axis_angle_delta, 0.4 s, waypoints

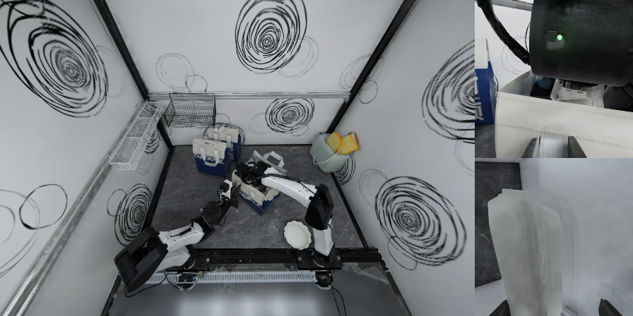R 313 -60 165, 37 -32 -87, 58 -65 49, 68. L 274 76 235, 84 -55 6, -55 -83 12, 23. Camera -104 83 901, 64 -1 -77, -1 -100 0

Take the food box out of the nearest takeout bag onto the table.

right position: -0.5 0.4 -1.2; rotation: 0.71 0.70 0.04 13.7; gripper: 6.5
left position: 0.0 0.0 0.0; gripper: 1.2
